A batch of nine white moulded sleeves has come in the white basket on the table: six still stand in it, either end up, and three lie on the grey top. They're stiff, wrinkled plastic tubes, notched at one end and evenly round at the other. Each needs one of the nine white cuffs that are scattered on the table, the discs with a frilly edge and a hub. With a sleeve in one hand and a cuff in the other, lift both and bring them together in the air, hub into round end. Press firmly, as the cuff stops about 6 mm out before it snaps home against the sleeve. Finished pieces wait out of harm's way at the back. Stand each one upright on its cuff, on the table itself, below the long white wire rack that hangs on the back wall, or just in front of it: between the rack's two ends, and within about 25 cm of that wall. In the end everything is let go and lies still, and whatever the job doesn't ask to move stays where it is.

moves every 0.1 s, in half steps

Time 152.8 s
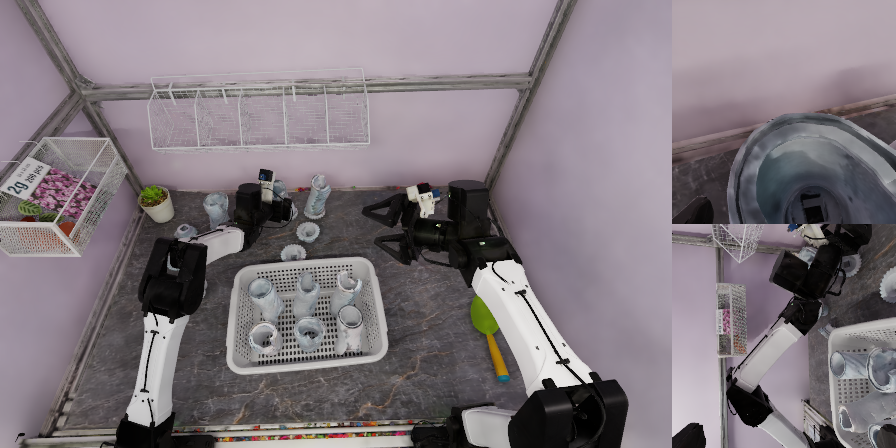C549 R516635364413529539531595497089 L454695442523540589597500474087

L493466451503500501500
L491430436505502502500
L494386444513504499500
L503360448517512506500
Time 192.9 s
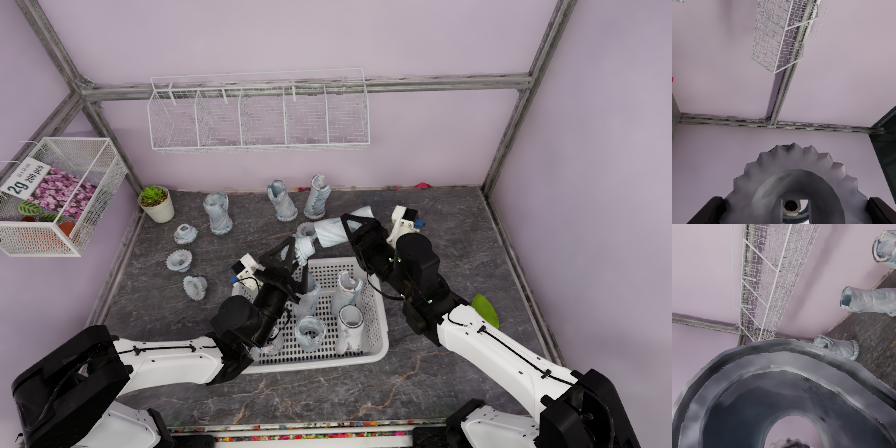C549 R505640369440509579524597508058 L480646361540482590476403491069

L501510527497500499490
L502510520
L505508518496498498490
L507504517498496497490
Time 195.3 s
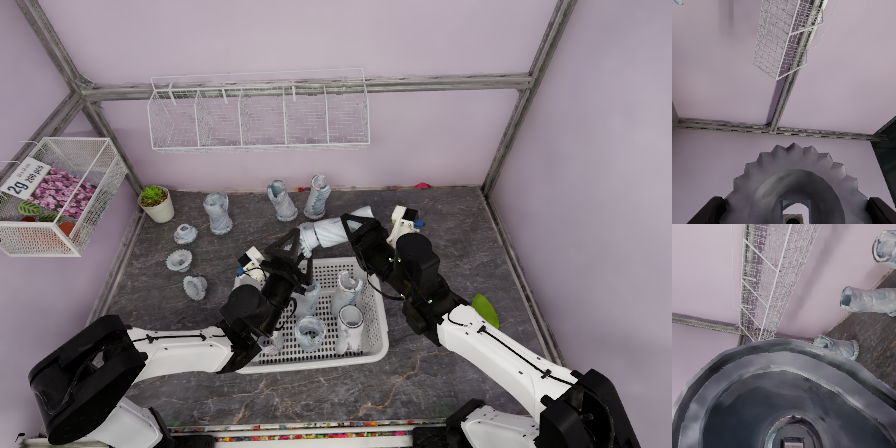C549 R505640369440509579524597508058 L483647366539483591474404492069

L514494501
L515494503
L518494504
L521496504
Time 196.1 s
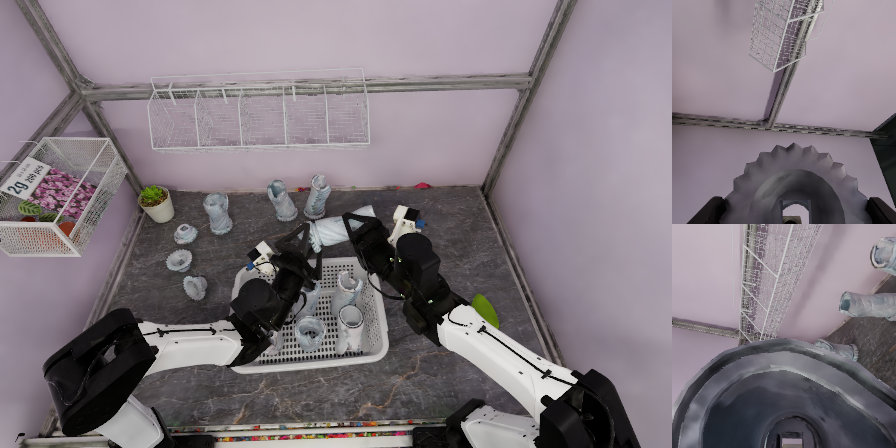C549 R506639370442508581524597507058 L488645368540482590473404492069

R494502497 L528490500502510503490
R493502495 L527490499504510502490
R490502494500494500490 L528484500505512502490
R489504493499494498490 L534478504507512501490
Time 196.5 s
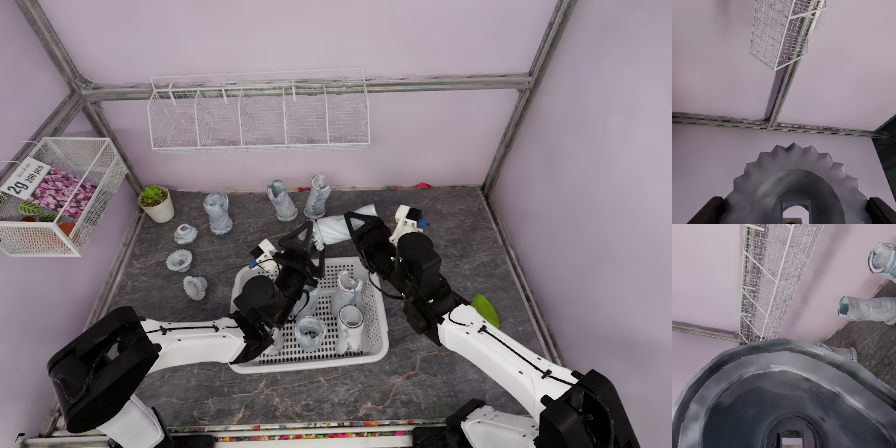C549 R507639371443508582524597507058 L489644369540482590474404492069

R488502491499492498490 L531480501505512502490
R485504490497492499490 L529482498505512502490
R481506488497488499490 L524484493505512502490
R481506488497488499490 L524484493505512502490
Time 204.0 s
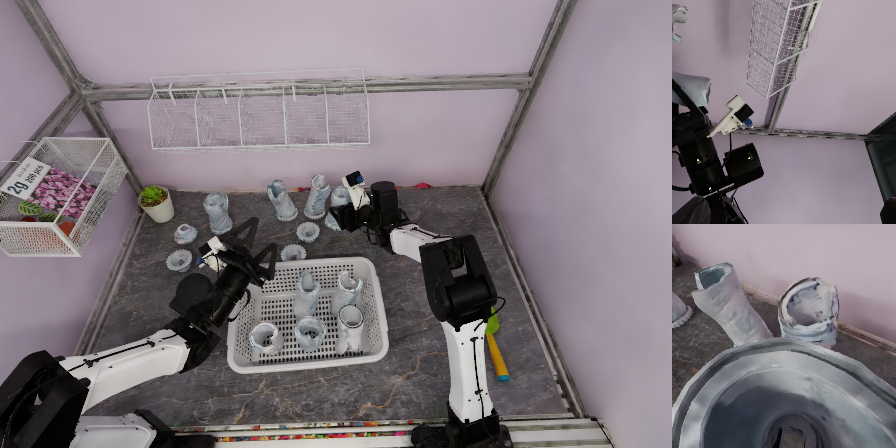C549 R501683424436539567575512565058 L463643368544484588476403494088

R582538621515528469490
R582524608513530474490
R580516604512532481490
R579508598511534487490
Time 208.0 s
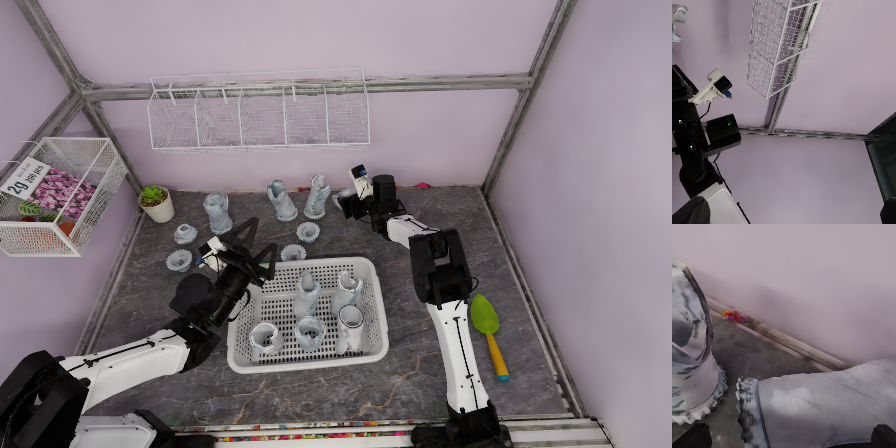C549 R510695446451539578584499554082 L463643368544484588476403494088

hold
hold
hold
R503494501497506506500
R508492502491510512500
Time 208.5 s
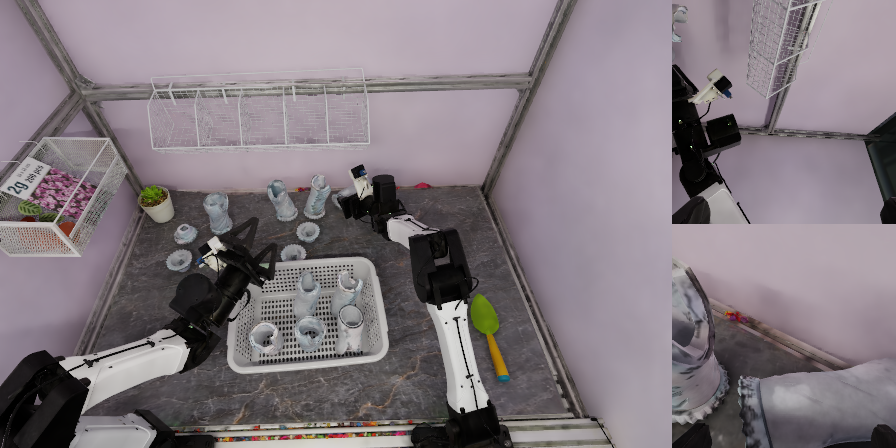C549 R510695446450539577584500554082 L463643368544484588476403494088

R513488502483520523500
R515486503478528531500
R514486504477534536500
R514488504475536537500
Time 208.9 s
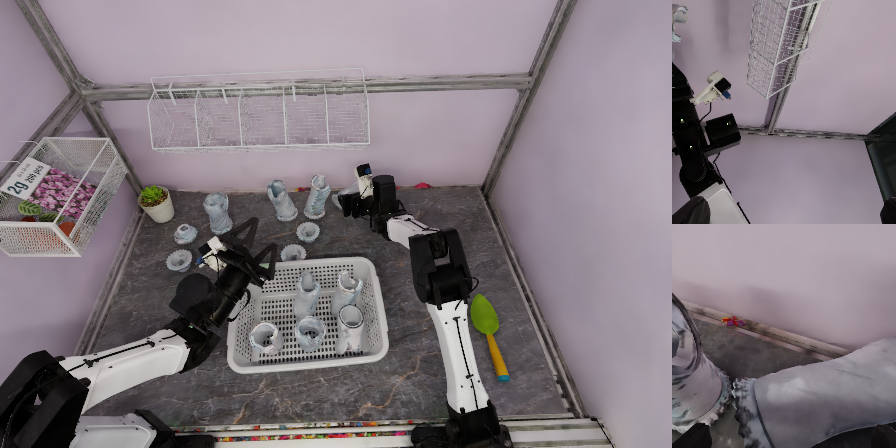C549 R511696447453541578588516545082 L463643368544484588476403494088

R513488502475536537500
R506490499475536537500
R503490498475536537500
R502490496475538537500
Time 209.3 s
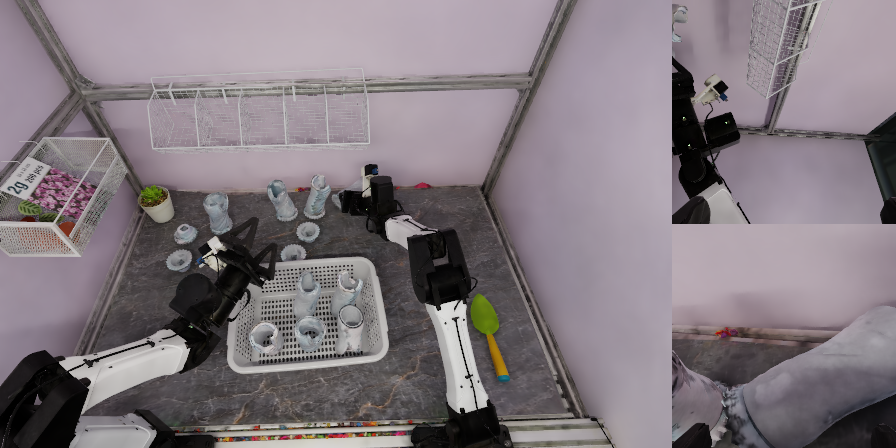C549 R511698447458544580589536527082 L463643368544484588476403494088

R505490497474538535500
R508488498474538535500
R509484500476538534490
R508480502479540535490
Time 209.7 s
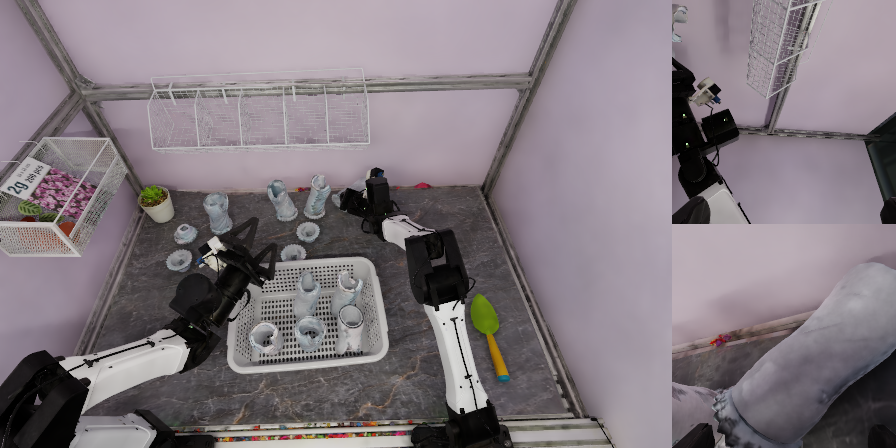C549 R512700446464549579585552507077 L463643368544484588476403494088

R506480503479540535494
R505482502479540535500
R505484502478540533500
R508490498478540533500
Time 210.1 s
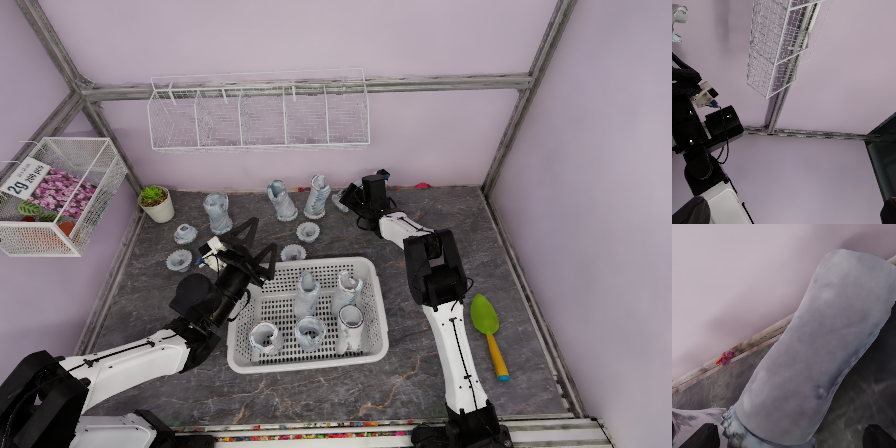C549 R512699446469552579575565487074 L463643368544484588476403494088

R508496498477540532500
R509502495475540533500
R506502499477538529500
R506504499479536528500
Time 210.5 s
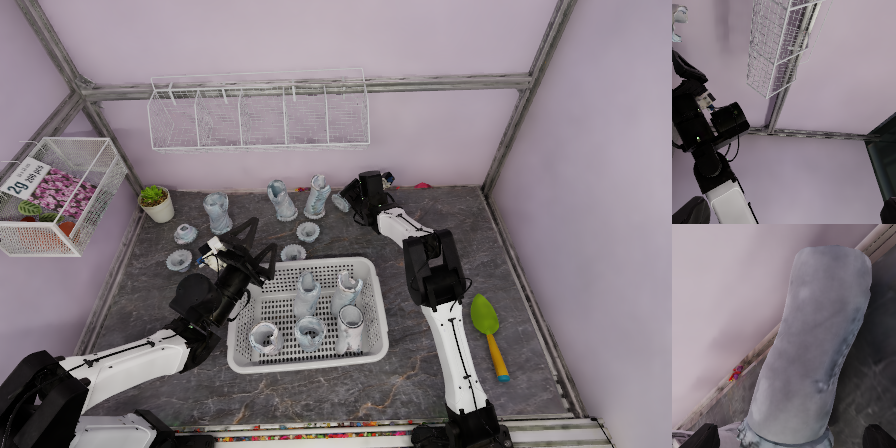C549 R512698446473555579560574469074 L463643368544484588476403494088

R504508500485526518500
R502510499490518510500
R503512498493512504500
R504510500496510500500
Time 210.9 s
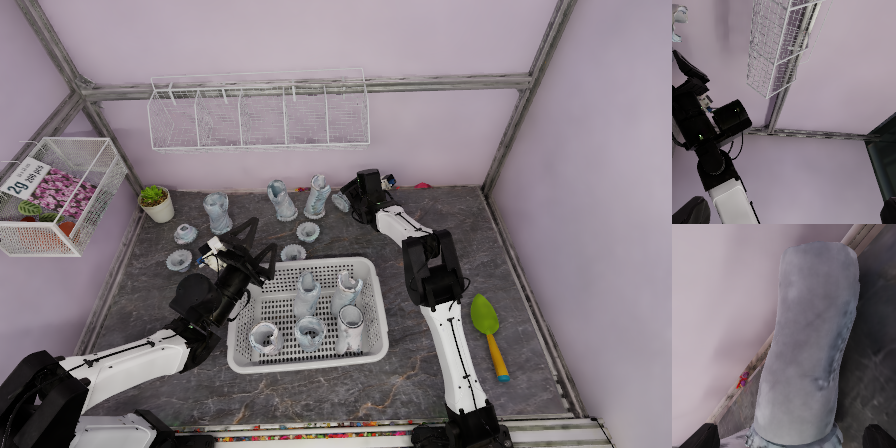C549 R512698446474557578553576462074 L463643368544484588476403494088

R504506500497508499500
R503506501499506498500
R503506501499506498500
R503506501499506498500
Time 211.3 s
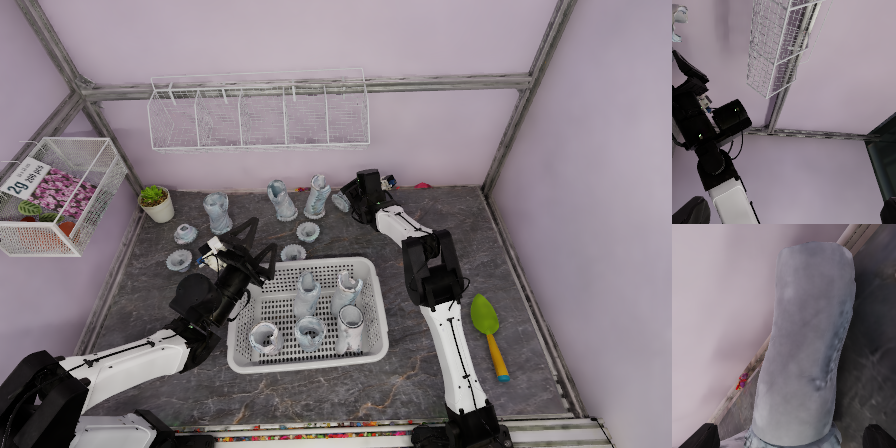C549 R512698446475557578552576461074 L463643368544484588476403494088

R503504501
hold
hold
hold
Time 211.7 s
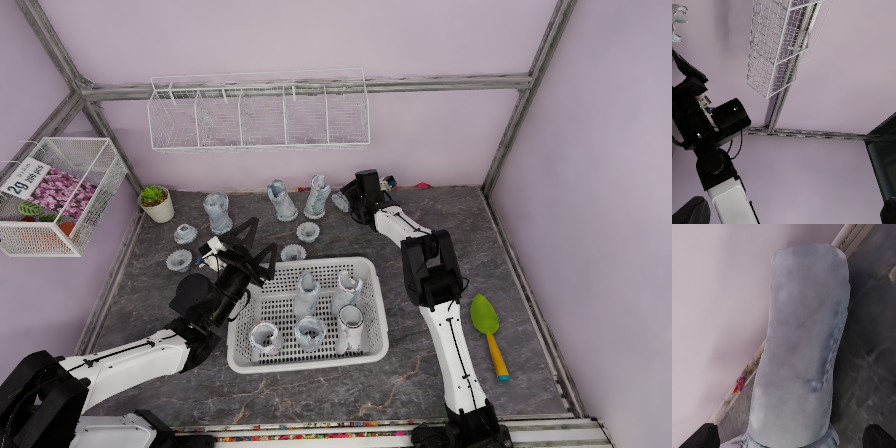C549 R512699446477558578552576459074 L463643368544484588476403494088

hold
hold
hold
R498508505499500498500
R499518514
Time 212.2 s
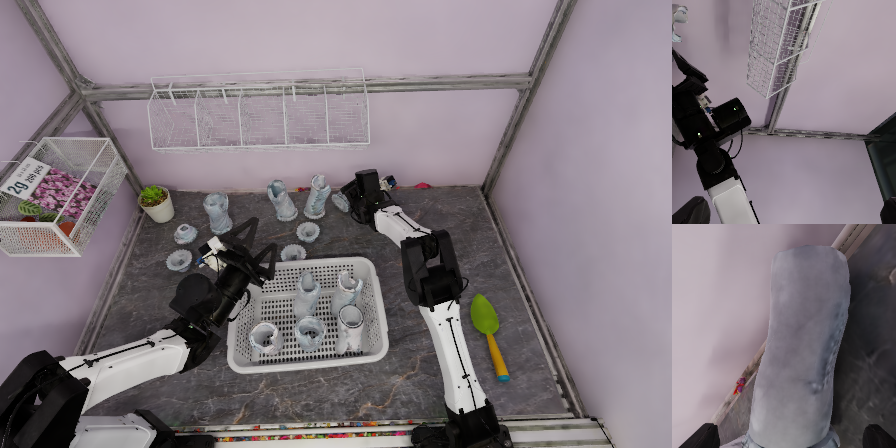C549 R512699447477558579551576460074 L463643368544484588476403494088

R497528523498502497500
R496536525
R496536525
R496532521
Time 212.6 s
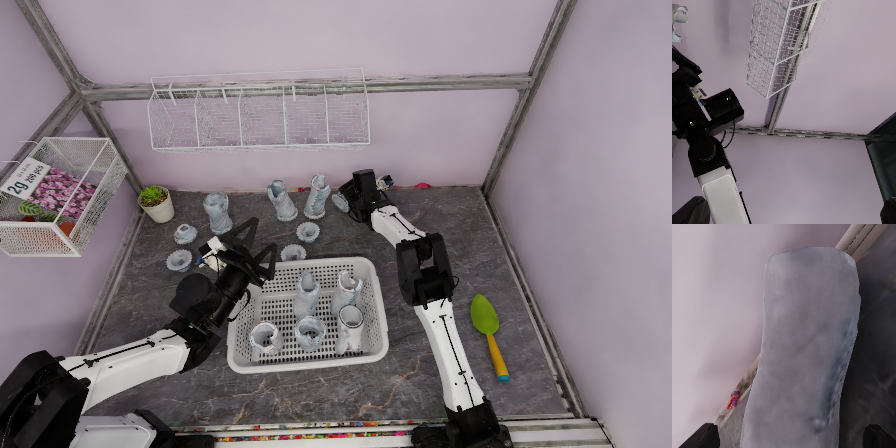C549 R511703452478558579552575459074 L463643368544484588476403494088

R498520513
R499516510496502498500
R499514510
R498514513
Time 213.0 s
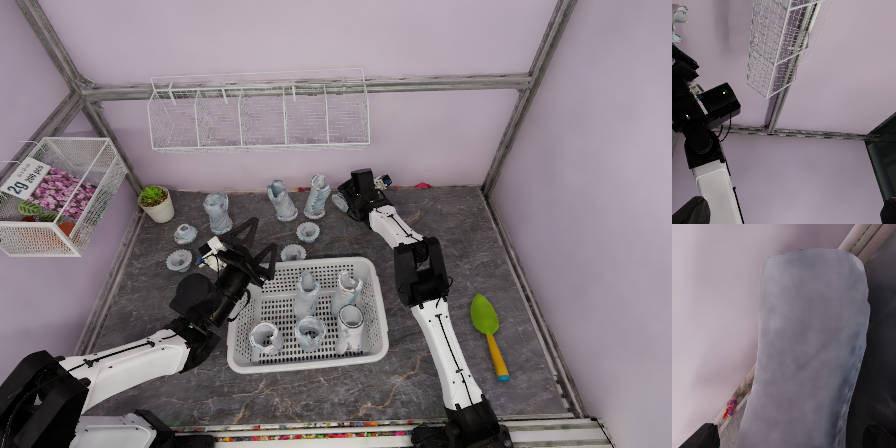C549 R510705455479558579552575459074 L463643368544484588476403494088

R500516504
R498516505499500498500
R498510508
R496504514503500501500
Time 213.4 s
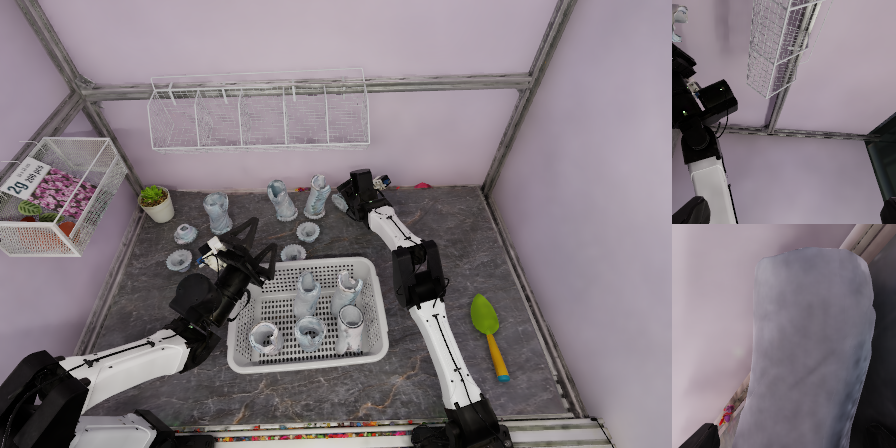C549 R510706456479557579552575459074 L463643368544484588476403494088

R496504509
R499508503
R502508499
R501506497
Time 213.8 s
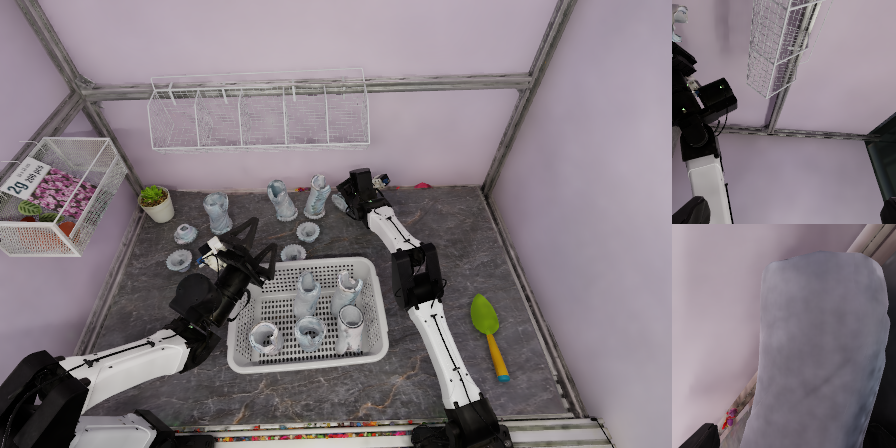C549 R510706457479557580551576459074 L463643368544484588476403494088

R501504497
R501504497
R501504497
R501504497
R501504497
R501504497
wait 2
R501504497
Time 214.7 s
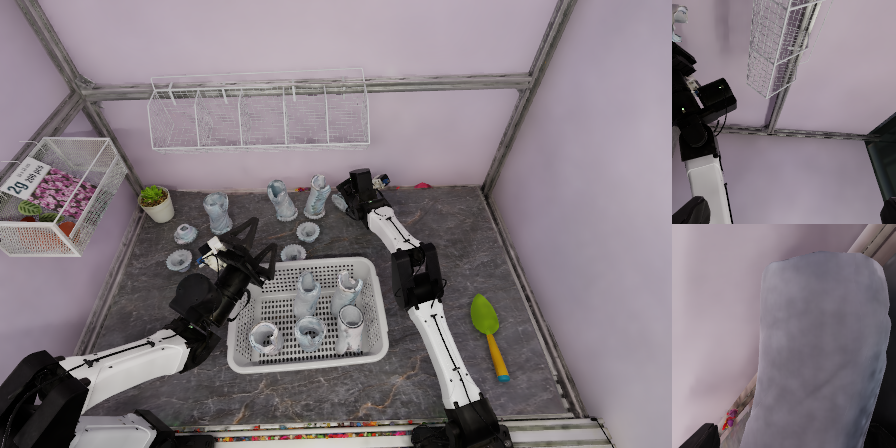C549 R510706458479556580551576460074 L463643368544484588476403494088

R501504497
R501504497
R502500495499500498480
R502496495502500499480
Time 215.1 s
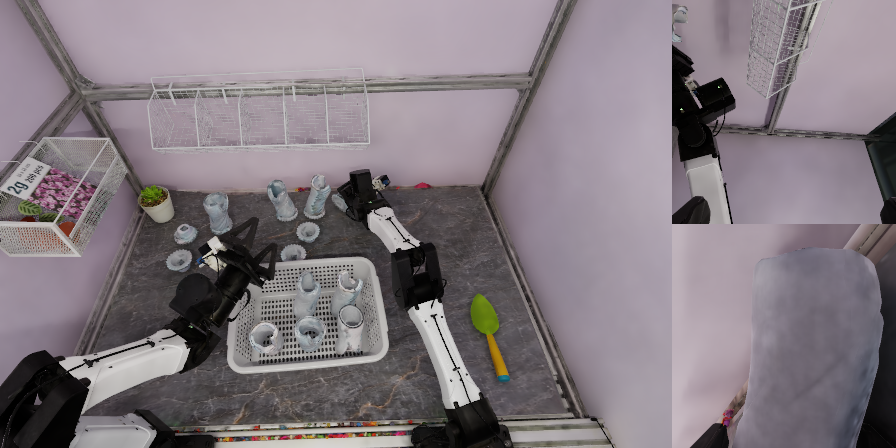C549 R510707457480557580551576459063 L463643368544484588476403494088

R502492492502500499460
R501490490500500500460
R501492493499498498460
R499494494499498498460
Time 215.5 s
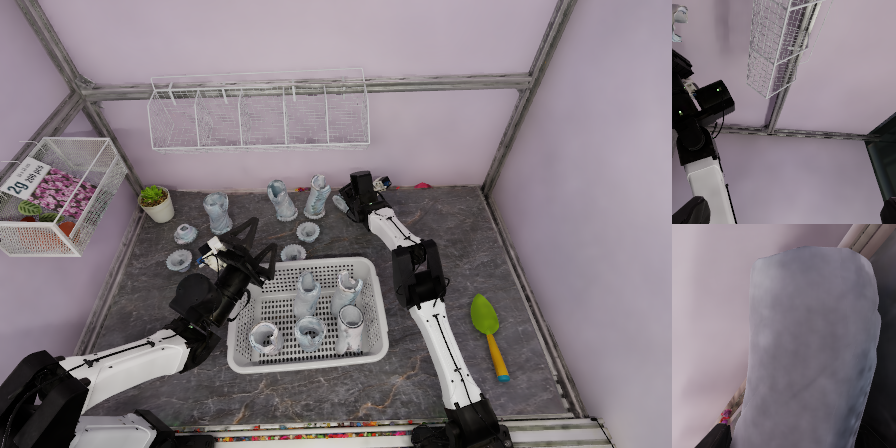C549 R511708456481557580551575459061 L463643368544484588476403494088

R497494495
R497494495
R495494496
R496494498
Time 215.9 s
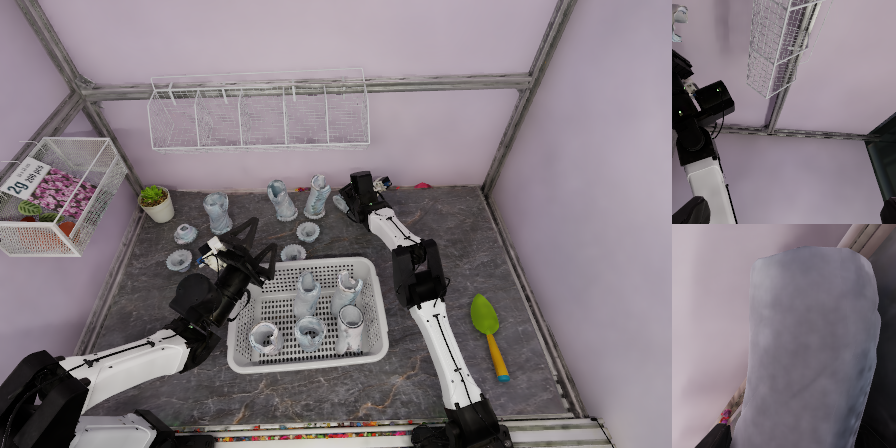C549 R511708456481557580551575459061 L463643368544484588476403494088

R496494498
R496494498
R496494498
R496494498
R496494498
R495494498
R496494500
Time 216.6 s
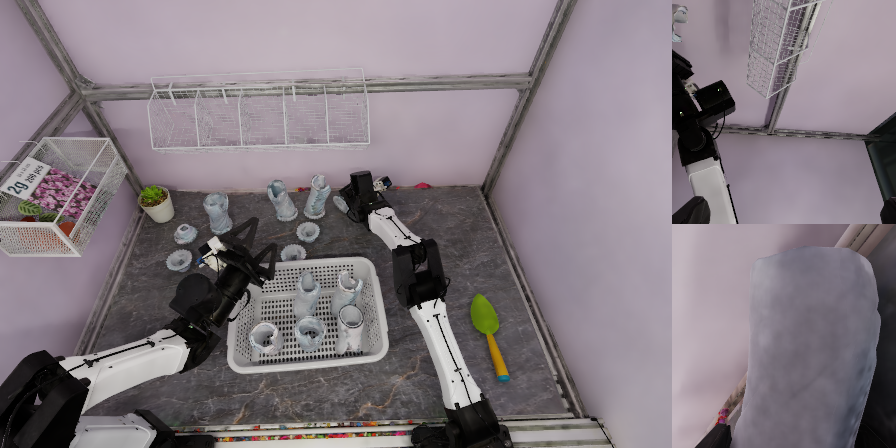C549 R511708456481558580552575458061 L463643368544484588476403494088

R496494500
R496494500
R500478496506498503490 L508512509493502511500
R504462491510498506490 L514524517486502524500
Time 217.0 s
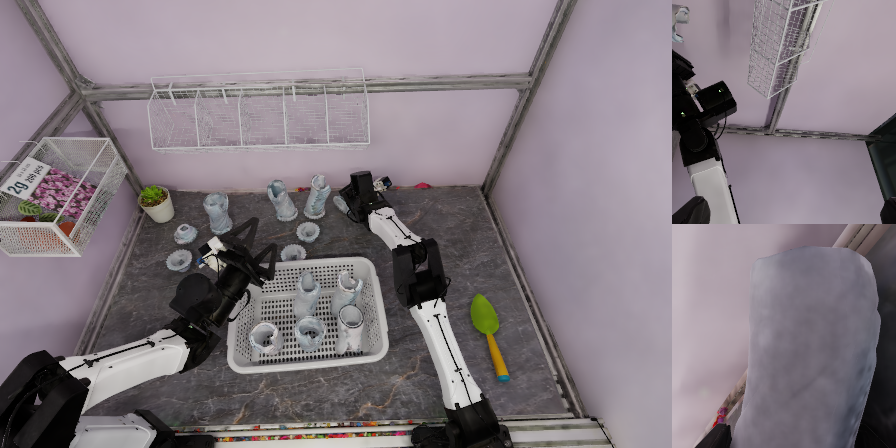C549 R511708454481558579553574458061 L463644368544486589478403495088

R515448471512498505490 L522514531485504534500
R526432460514498504490 L529494539488508539500
R529422463516498505490 L530486536490508540500
R527404466523494501490 L530486533490514543500
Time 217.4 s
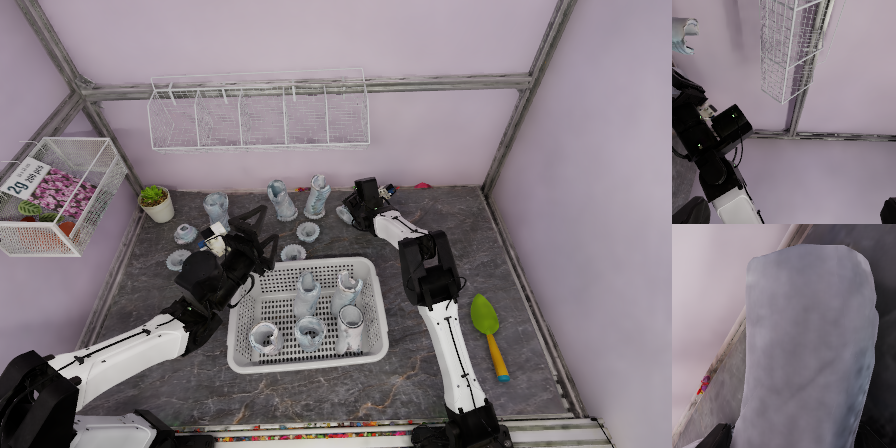C549 R514707442479564574556570455060 L465641374546495589492400499088

R520390470531488498490 L533490530491518544500
R513390486534490499490 L526496522491518537500
R493378495544482496490 L523500517491522537500
R476376495548476491490 L522506515490526540500
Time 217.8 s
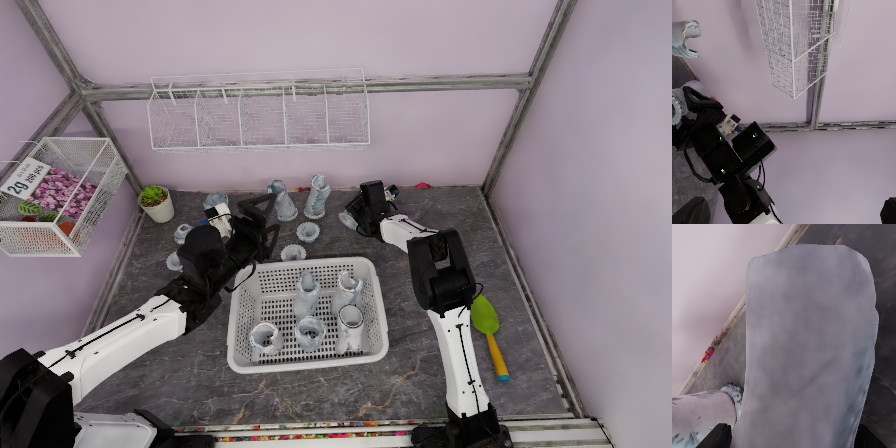C549 R515701434476563574563568462060 L468638378552505585508400501088

R469382481548468487490 L520500519492528543500
R456380475548464484490 L520496519493530545500
R448374474552462487490 L519502512494532547500
R446372473553462488490 L517508509494532547500
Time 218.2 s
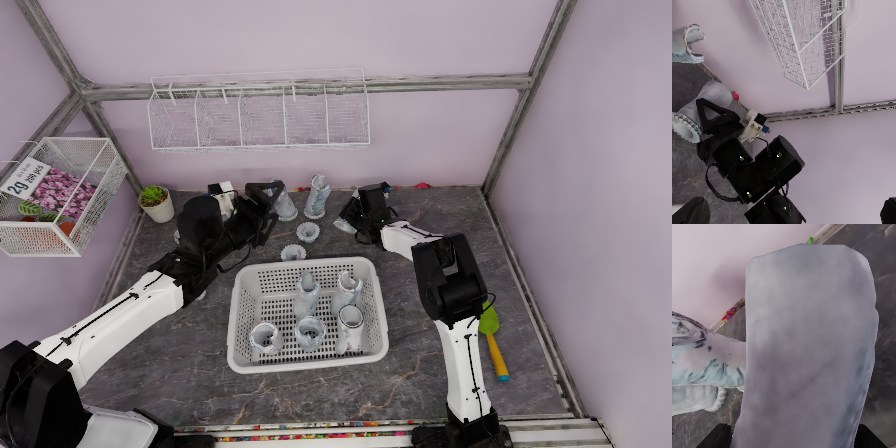C549 R509694425468559574575564482060 L469635383558517579527404500088

R448374472552460491490 L514516504493534548500
R448374472551460496490 L511520503492534546500
R463392491544472500490 L509518495494528533500
R461394488543470503490 L508520493494528533500
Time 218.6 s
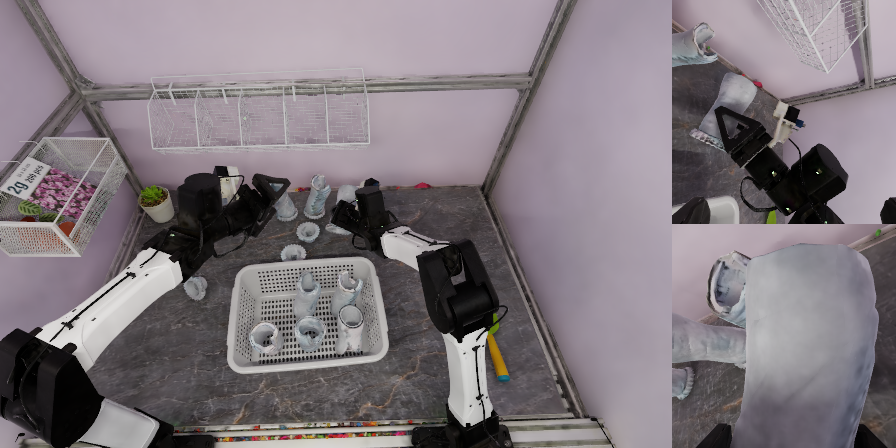C549 R502685417456552573580560505060 L470636386563530571545411498088

R457394481543468503490 L506520494493530536500
R468408484537474504490 L505510497495524528500
R460394481541470507490 L502508496496524530500
R455386477546468508490 L502512495496528534500
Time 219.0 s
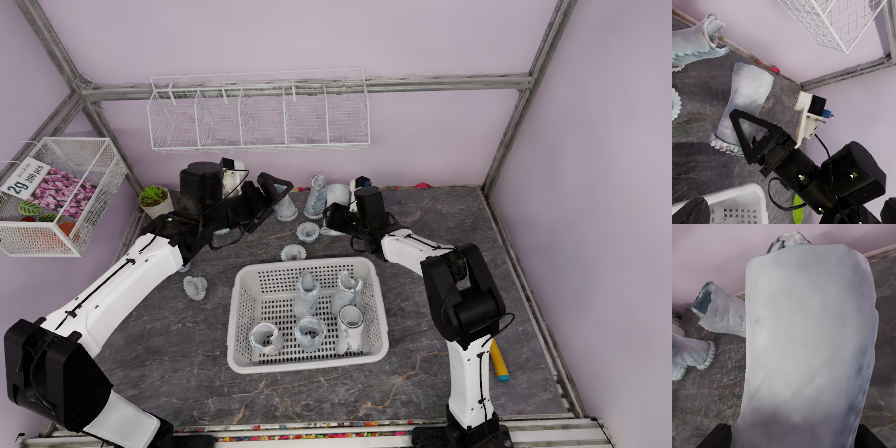C549 R497680412446548569579557522060 L470637387565540564556418495088

R466400485542474509490 L502508496497524527500
R459394480544472512490 L500512496498524529500
R453390478546468516490 L498520492495528532500
R448384472549462518490 L498520497496532537500
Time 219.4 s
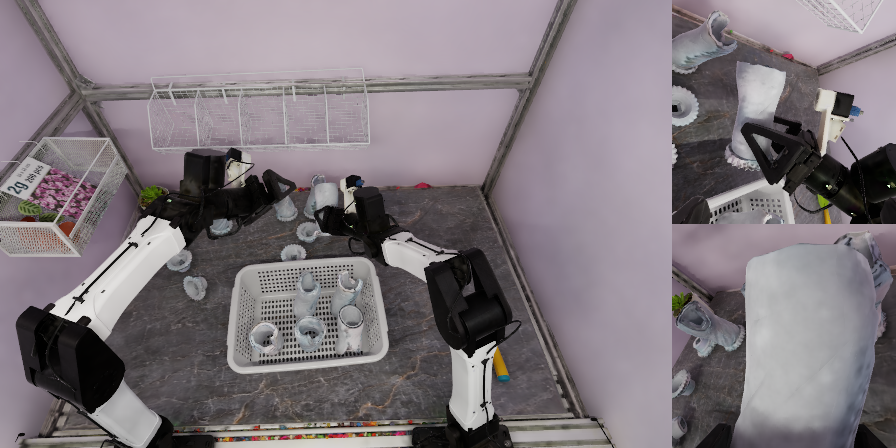C549 R491674406435542564574555539060 L470638390565549558567426488088

R445378467553460521490 L494522497497534539500
R459390480546470520490 L495524487494526531500
R461394481547472522490 L495526482493526529500
R466398485545474523490 L495524482492526527500
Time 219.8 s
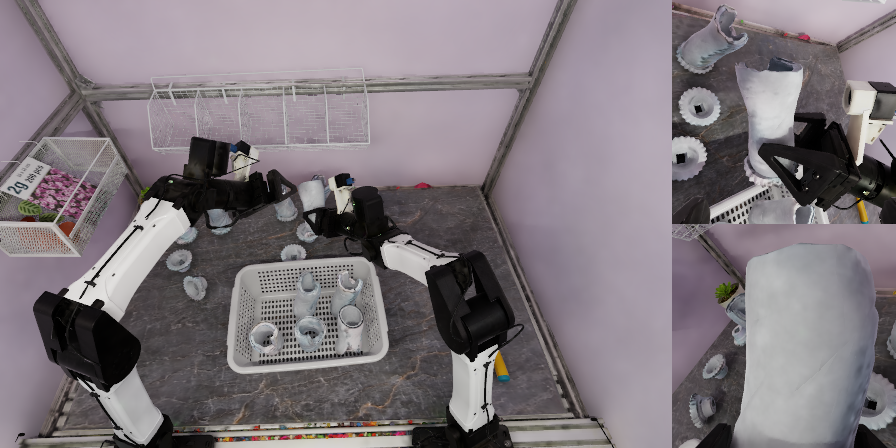C549 R484667401424532556564552557060 L469640391562559551575437480088

R469402485545476523490 L496516489494524526500
R469406485542478522490 L495514491495522524500
R470416487540480521490 L495514491496520521500
R475424489537482520490 L495512491495518519500
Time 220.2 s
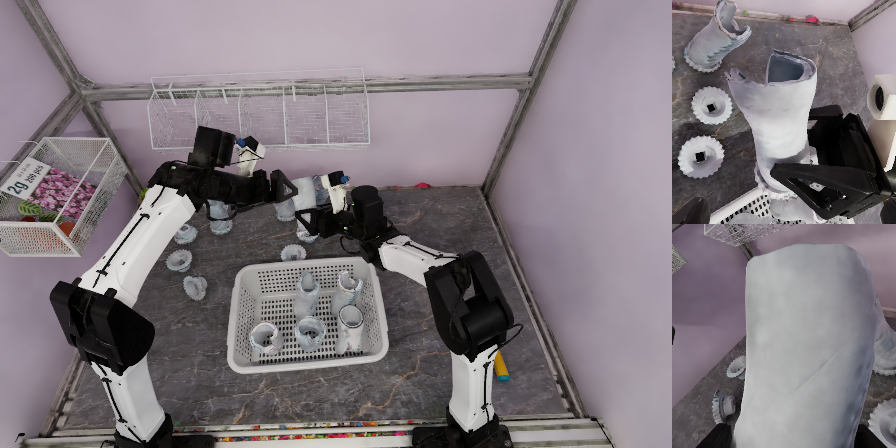C549 R479661398416522550554549569060 L469641392560566545579445473088

R480434493533486518490 L494510494495514516500
R488448500528492516490 L495506496497510511500
R491458505521496513490 L496502498498506508500
R494468506519498512490 L499498503500504504500
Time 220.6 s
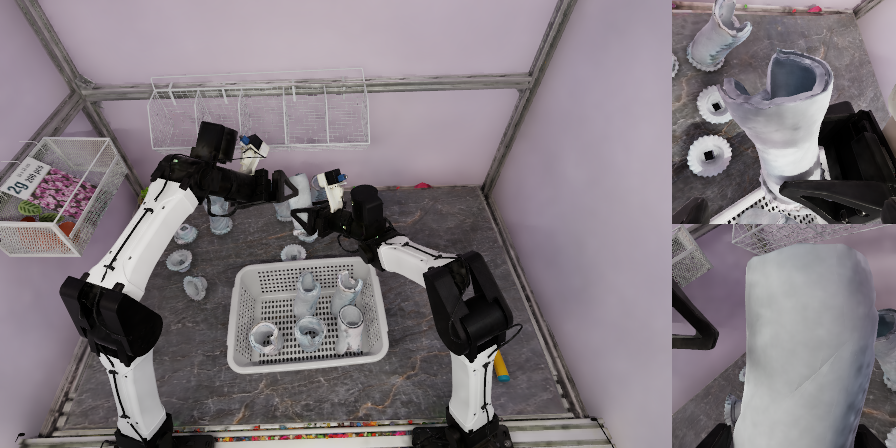C549 R477658397413517547549546574060 L469642393559568543580449470088

R495474507517498509490 L499492507
R496474509517498509490 L499496503
R499476510515500510490
R500476512515500510490 L497502495
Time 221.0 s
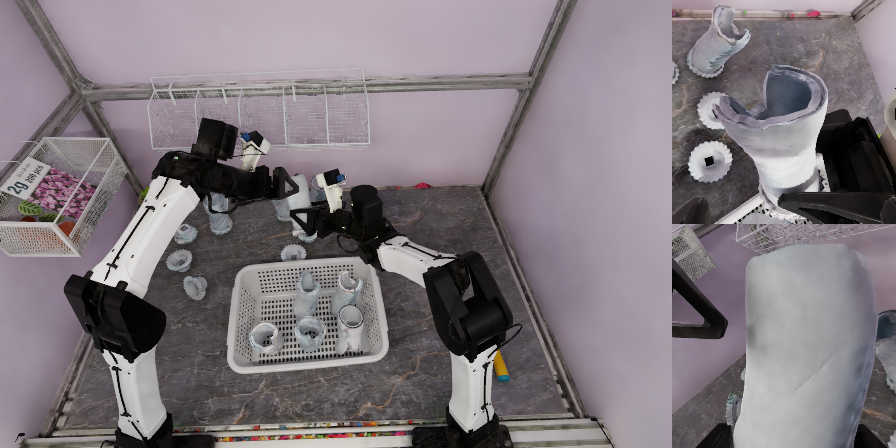C549 R476657396413516546548546575060 L469641394560568543580449469088

R500476512515500510490 L497502495
R500476512515502510490 L498502497
R500476512512502509490 L498502497
R501478511512502509490 L498502497
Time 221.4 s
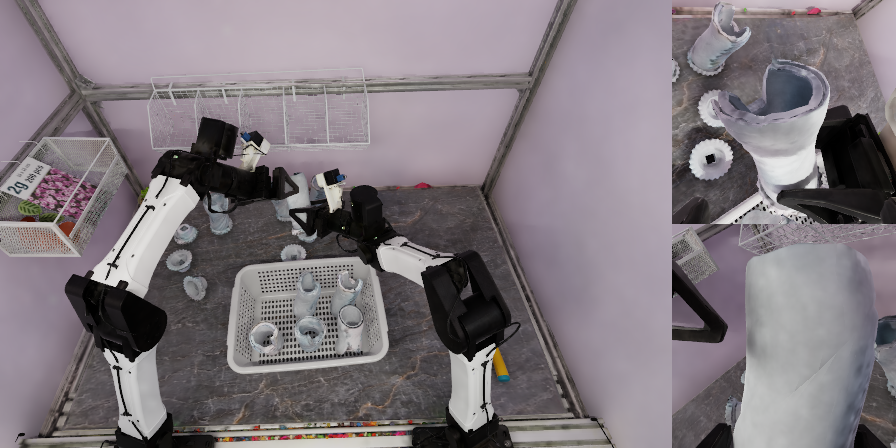C549 R476657397412514546547545576060 L469641394559568542581450469088

R502478508509502508490
R501482506507502505490
R502488503
R501494502
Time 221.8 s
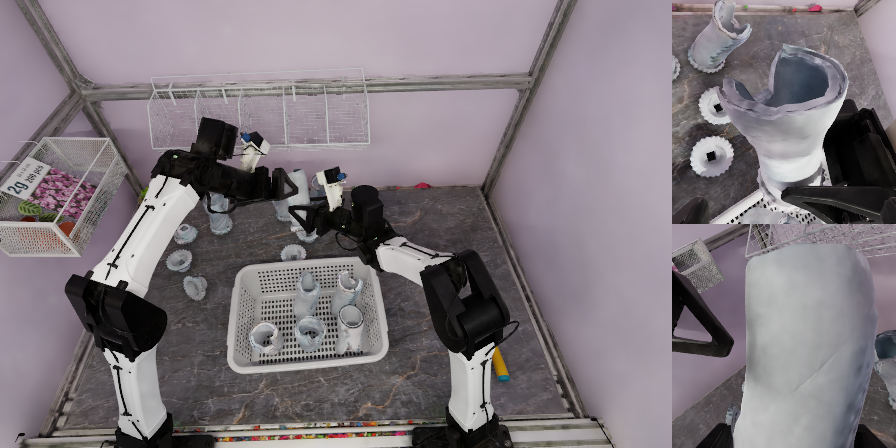C549 R476654398412509547546543578060 L469641393559569542581450469088

hold
hold
hold
L498492513506490499500
L496486525512482498500
